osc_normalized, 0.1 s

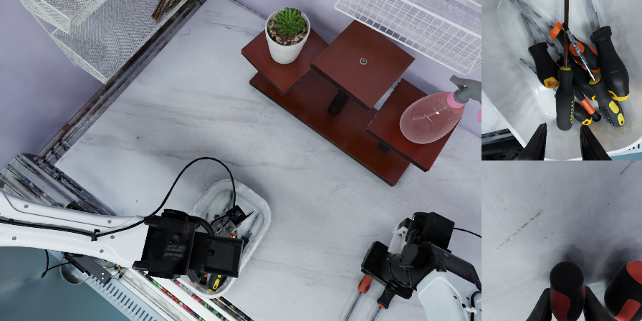R 310 -264 22, -1 0 -100, 0 -100 0, 29. L 123 77 90, 6 -1 -100, -32 -95 -1, 35. Camera 148 -5 759, 26 17 -95, 57 -82 0

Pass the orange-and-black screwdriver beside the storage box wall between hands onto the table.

[0.000, 0.000, 0.000, 0.000, 0.000, 0.000, 1.00, 0.000, 0.000, 0.000, 0.000, 0.000, 0.000, 0.24]
